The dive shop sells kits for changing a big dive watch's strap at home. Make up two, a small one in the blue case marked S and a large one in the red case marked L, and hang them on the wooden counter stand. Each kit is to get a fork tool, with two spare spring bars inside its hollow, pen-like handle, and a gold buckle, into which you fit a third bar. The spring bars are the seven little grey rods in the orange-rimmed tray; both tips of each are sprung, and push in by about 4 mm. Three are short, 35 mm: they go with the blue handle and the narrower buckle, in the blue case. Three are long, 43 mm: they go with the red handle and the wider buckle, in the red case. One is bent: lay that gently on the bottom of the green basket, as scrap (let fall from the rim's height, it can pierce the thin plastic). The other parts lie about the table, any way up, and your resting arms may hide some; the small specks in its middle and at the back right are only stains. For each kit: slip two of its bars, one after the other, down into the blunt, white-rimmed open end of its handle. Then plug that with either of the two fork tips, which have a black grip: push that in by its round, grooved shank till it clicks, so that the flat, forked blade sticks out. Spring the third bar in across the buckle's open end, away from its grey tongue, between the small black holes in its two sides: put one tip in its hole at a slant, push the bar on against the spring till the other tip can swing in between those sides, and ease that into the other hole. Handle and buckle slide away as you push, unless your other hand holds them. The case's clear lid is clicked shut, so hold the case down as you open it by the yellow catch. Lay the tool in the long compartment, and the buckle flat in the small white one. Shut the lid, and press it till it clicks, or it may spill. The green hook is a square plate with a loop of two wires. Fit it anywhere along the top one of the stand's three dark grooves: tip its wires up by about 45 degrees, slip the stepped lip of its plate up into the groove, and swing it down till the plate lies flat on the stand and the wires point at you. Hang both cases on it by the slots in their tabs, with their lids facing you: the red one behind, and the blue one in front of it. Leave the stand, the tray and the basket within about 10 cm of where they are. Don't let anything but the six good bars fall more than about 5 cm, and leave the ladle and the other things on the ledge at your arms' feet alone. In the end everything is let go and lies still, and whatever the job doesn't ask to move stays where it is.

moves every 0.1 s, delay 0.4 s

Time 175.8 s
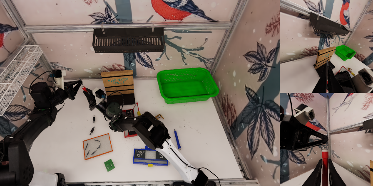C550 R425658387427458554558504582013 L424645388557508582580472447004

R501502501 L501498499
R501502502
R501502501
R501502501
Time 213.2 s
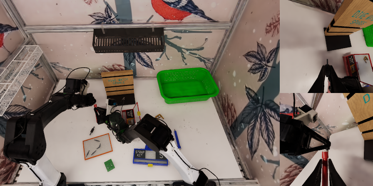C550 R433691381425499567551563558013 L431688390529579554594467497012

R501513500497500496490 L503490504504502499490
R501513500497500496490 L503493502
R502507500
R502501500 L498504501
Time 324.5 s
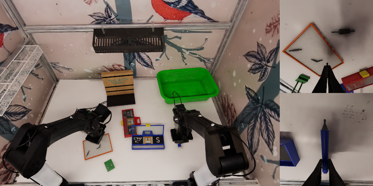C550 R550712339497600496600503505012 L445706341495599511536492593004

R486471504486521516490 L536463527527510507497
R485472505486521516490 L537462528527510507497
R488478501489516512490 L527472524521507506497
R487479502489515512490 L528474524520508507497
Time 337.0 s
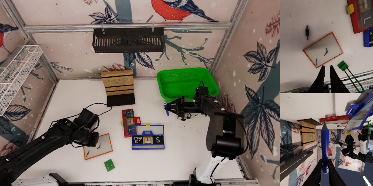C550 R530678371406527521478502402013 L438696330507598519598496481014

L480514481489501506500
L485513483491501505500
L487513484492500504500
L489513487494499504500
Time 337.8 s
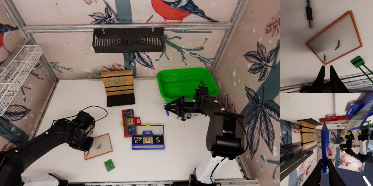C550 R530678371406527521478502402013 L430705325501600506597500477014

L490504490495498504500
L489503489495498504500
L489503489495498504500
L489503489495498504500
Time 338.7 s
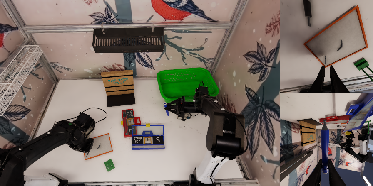C550 R530678371406527521478502402013 L429707324500600504597501478014

hold
hold
hold
hold
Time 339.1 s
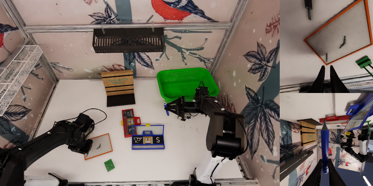C550 R530678371406527521478502402013 L428708323499600501598502478014

L501507501
L501513501501501500500
L501516501
L502511504
L503508507
L504508507503501499500
L503510505
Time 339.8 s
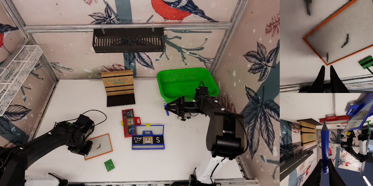C550 R530678371406527521478502402013 L427711321497600499598502478014

L502507504
L503506505
L503507505
L503508504
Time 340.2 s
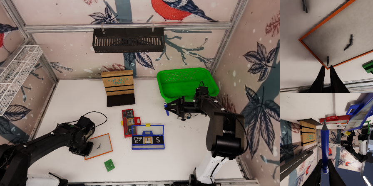C550 R530678371406527521478502402013 L427714321497600499598503478014

L502506503
L503503504
L502503504
L503503504
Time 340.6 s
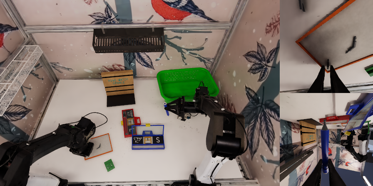C550 R530678371406527521478502402013 L427716322497600500598503478014

L503503504
L503503504
L502503504
L502503504
L503501504
L504499504
L504500505
L504500506
L503502506
L503503506
L503503506
L504503506
L504503506
L504503506
L503503506
L503503506
L504503506
L504503506
L504490507503501498500
L505477509505501498500
L505480509503501498500
L505485509501501499500
L503496506
L503502503
L503502504
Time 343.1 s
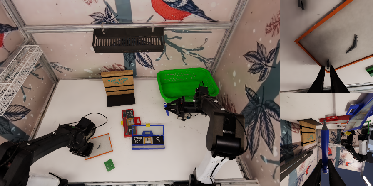C550 R530678371406527521478502402013 L427713322498600501598502478014

L503500505
L503499505
L503499504
L503499504
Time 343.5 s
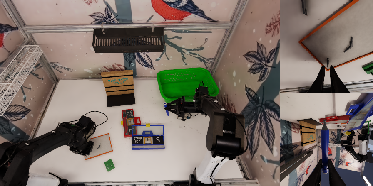C550 R530678371406527521478502402013 L427713322497600499598503478014

L503499504
L503499504
L503499503
L503499503
L502499502
L502499502
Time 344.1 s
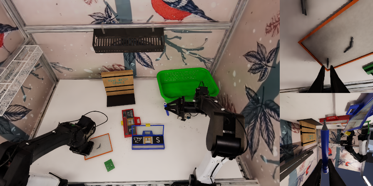C550 R530678371406527521478502402013 L427713323497600499597503478014

L502498502
L501498502
L501498502
L500499502
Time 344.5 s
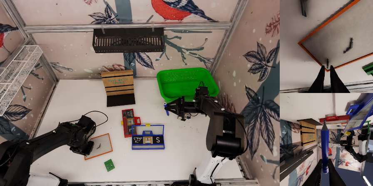C550 R530678371406527521478502402013 L427714323497600500597503477014

L500499500
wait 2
L499506497
L499512496498500501500
L498515494497500501500
L497516492496500502500
L497514492
L498513492
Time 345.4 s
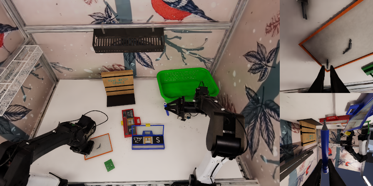C550 R530678371406527521478502402013 L428713324498600501597502477014

L497513492
L498506494500499500500
L499501497502499499500
L499501497
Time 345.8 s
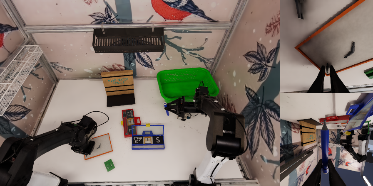C550 R530678371406527521478502402013 L428716324497600499597503477014

L499501497
L498502495
L497502494
L498502494
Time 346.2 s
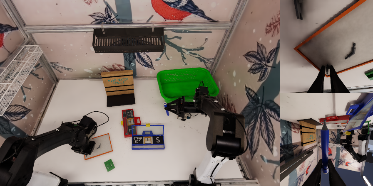C550 R530678371406527521478502402013 L428716325498600500597502477014

L499501497
L499501498
hold
hold
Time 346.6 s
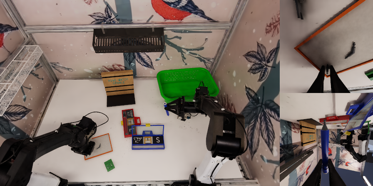C550 R530678371406527521478502402013 L428716324498600501597502477014

hold
hold
hold
hold
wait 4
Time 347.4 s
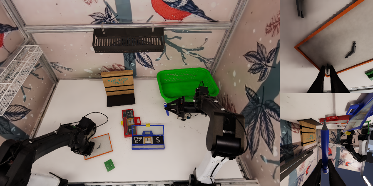C550 R530678371406527521478502402013 L428717324498600502598502478014

hold
L500501499499501500486
L500501499499501500486
L500501499499501501494
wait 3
L502488501501500500497
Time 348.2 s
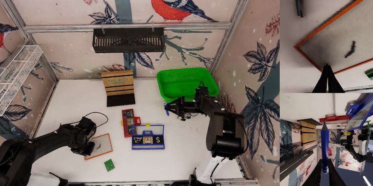C550 R530678371406527521478502402013 L428717324498600502598502478004

L503474502
L515464508508499496497
L527456518517499492497
L537456524523498489497
L539457527525496489497
L541457531526495488497
L543455537528494487497
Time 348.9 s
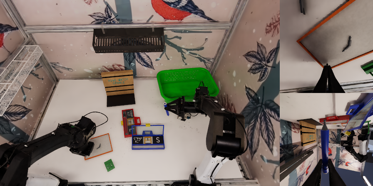C550 R530678371406527521478502402013 L430710323501600506597501477004

L546452540530493486497
L548449542532493485497
L550446543533492483497
L551443545534492482497
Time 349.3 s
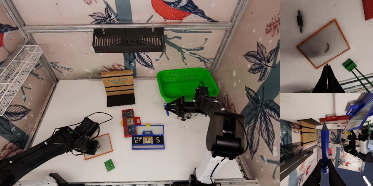C550 R530678371406527521478502402013 L441702325509597524597497477004

L539450539527493485497
L542447540527493484497
L546446540528493484497
L552446540529494484497
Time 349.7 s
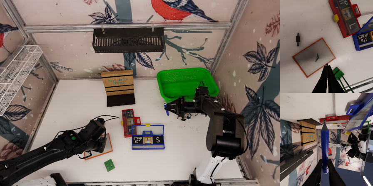C550 R530678371406527521478502402013 L453695331517588545597493477004

L552444540530494483497
L546445538528494483497
L546443536527494482497
L548442536527495482497
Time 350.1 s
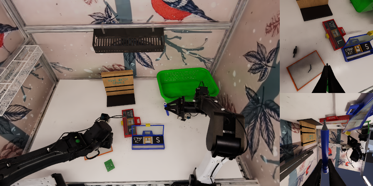C550 R530678371406527521478502402013 L463688338522576561597490478004

L548442534526495482497
L549442533526495482497
L549441533526496483497
L551440532526496483497
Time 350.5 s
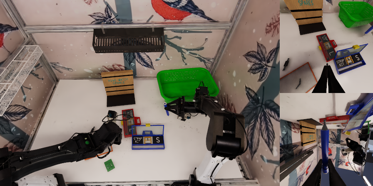C550 R530678371406527521478502402013 L474683344526562574597486478004

L538445526522496485497
L538445524521496485497
L540446524522496485497
L547446526523497485497
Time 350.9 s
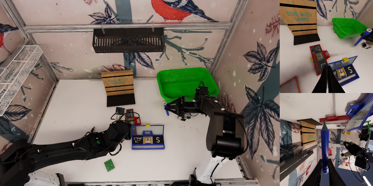C550 R530678371406527521478502402013 L486678351529547583596482477004

L538452520519498487497
L537451520519497486497
L539448521519497485497
L547448523520497485497
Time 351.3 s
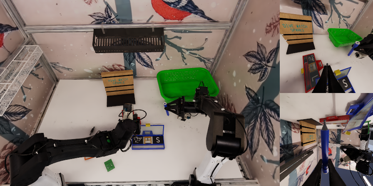C550 R530678371406527521478502402013 L497673357530534589595480475004

L536455517517498487497
L534455515516498488497
L534456515516497488497
L538456516516497487497
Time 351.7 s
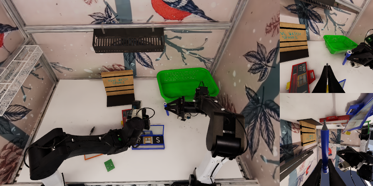C550 R530678371406527521478502402013 L508669363531521593594478474004

L534461513514498488497
L522465508512498490497
L517469506510498491497
L515473504510499491497
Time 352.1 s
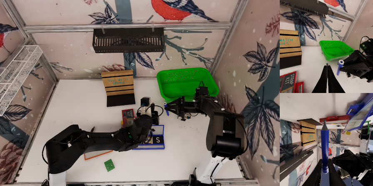C550 R530678371406527521478502402013 L518665368531511594593476472004

L516477503509499491497
L513479502508499492497
L511479501507499492497
L509477500507499491497
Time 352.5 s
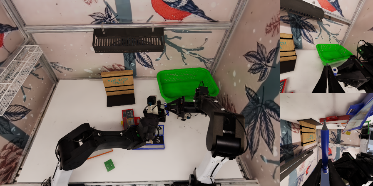C550 R530678371406527521478502402013 L524664370530505595593475472004

L509478500507499491497
L509481500506500492497
L509482500506500492497
L508479500506500492497
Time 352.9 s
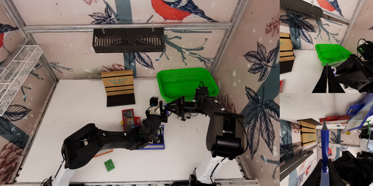C550 R530678371406527521478502402013 L526666370530504595593476471004

L507477500506500492497
L507475500506500492497
L507475500506500492497
L506475500506500493497
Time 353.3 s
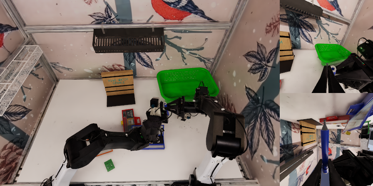C550 R530678371406527521478502402013 L526668370530503595593475471004

L507475499506500493497
L505478499505500493497
L504484499504500495497
L503490499502500497497
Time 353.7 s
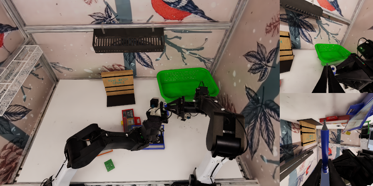C550 R530678371406527521478502402013 L527668371530502595592475471004

L501497500
L499502501
L499504501
L499504501
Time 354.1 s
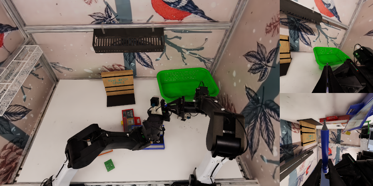C550 R530678371406527521478502402013 L528662370530496595591470470004

L499503501
L499503501
L499502501
L499502501
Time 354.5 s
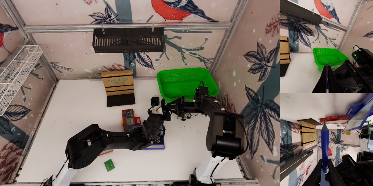C550 R530678371406527521478502402013 L528661370530496595591470470004

L499502501
L499502501
L499502501
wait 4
L500503500501500499497
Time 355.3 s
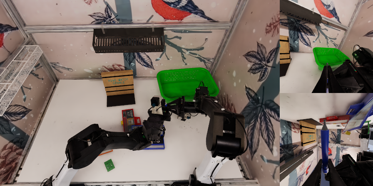C550 R530678371406527521478502402013 L528662370530497595591471471004

L501505500501499498497
L502508500
L502508500
L502505500502499497497
L501502500502499497497
L502504500
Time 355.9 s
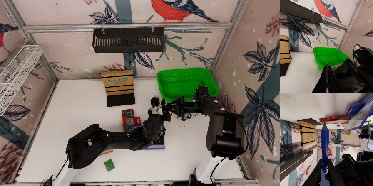C550 R530678371406527521478502402013 L528664371529497596591471471004

L503506499
L503504499
L502503499
L502502500
